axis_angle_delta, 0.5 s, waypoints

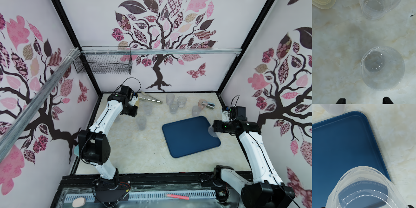R 255 -339 195, 52 -4 -85, -10 -99 -2, 70. L 376 202 187, 33 -19 -92, -36 -93 6, 35. Camera -132 69 878, 64 -2 -76, -3 -100 1

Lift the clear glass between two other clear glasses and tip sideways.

right position: -0.8 -0.1 -0.6; rotation: -0.13 0.86 -0.49 1.4; gripper: 2.9
left position: -0.9 0.4 -1.2; rotation: 0.38 0.93 -0.01 3.2; gripper: 3.6
